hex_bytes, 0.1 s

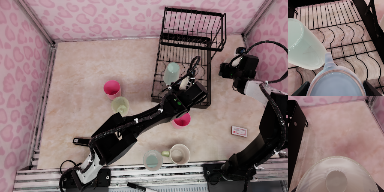R 432 789 483, 10 66 75, 99 0 -13, 76. L 179 749 348, 22 66 72, 95 2 -30, 74. Camera 860, -1 93 38, 100 1 0

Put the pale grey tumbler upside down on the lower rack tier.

8008008008008008009DF800800800800800800012
